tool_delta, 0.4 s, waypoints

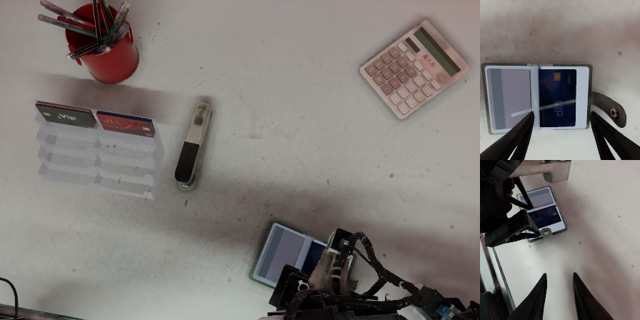R 244 751 -46, -49 75 44, 68 1 74, 37. L 111 791 -13, 15 94 31, 93 -2 -37, 75. Camera 817, -1 97 24, 100 1 0

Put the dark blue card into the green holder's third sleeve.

R500500500500500500501 L498502504501499501499
